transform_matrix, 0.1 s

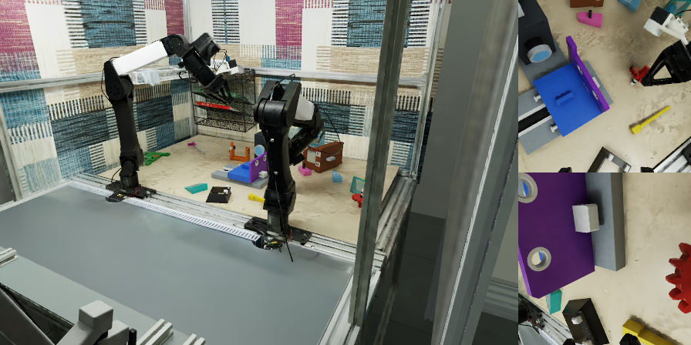R 239 -187 118, 12 66 -74, -11 -73 -67, 32. L 202 -4 338, 45 -46 -76, -55 -82 17, 39. Camera -864 -705 576, 82 44 -37, 47 -88 0
right matrix: 0.987 -0.107 0.117 0.239 -0.158 -0.734 0.661 -0.187 0.015 -0.671 -0.741 0.118; gripper: 0.032
left matrix: 0.701 -0.552 0.452 0.202 -0.347 -0.817 -0.461 -0.004 0.624 0.166 -0.764 0.338; gripper: 0.039

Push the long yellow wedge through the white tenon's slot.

right matrix: 0.997 0.015 0.076 0.224 -0.036 -0.778 0.627 -0.187 0.068 -0.628 -0.776 0.108
left matrix: 0.685 -0.587 0.432 0.198 -0.378 -0.793 -0.477 -0.007 0.623 0.163 -0.765 0.338
